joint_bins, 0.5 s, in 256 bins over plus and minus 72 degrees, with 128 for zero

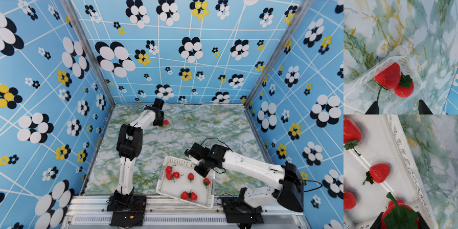R joints 58 81 62 -63 5 4, 152 -90 122, 13 7 -99, 79 -61 7, 35. L joints -17 126 104 -42 0 -103, 506 153 77, 41 -11 -91, 91 -5 41, 46. Camera -108 68 900, 64 0 -77, 1 -100 0

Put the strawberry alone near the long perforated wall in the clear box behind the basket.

92 140 137 130 125 185 79 95 102 101 116 115 153 152
